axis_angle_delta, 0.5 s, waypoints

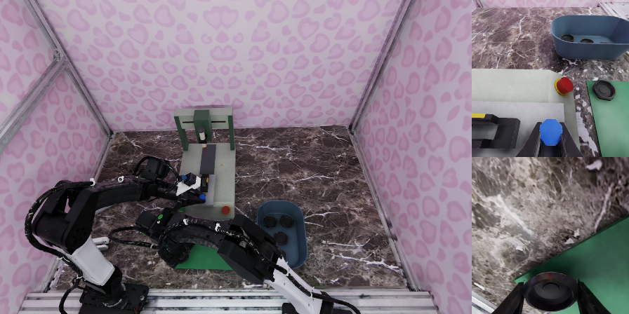R 137 127 28, 1 4 -100, 87 -50 -1, 51. L 313 86 95, 11 -87 -48, -99 -12 0, 19. Camera -123 -116 898, 62 10 -78, 12 -99 -3

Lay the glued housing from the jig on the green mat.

right position: -0.2 -1.0 -0.8; rotation: -0.98 0.19 0.00 2.3; gripper: 3.9
left gripper: 1.4
